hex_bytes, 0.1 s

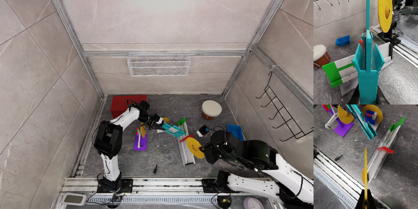R 216 618 234, -40 81 42, 81 10 58, 3. L 41 706 400, 90 30 -32, -39 20 -90, 17. Camera 901, 0 77 64, 100 0 0

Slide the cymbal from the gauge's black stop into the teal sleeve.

8797C27D184888173DFFF800800800800800800FFF
